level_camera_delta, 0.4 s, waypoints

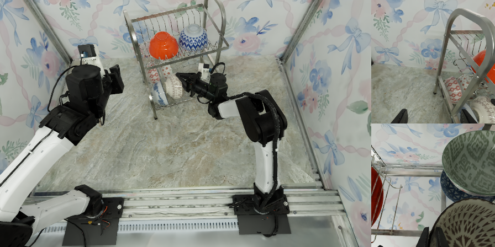R -24 667 591, -84 -3 54, -1 100 3, 8. L -234 488 458, -3 27 96, 99 -12 7, 53. Camera 836, 1 88 48, 100 -1 0

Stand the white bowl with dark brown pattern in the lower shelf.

R497516503493498495492 L500500500500500500501
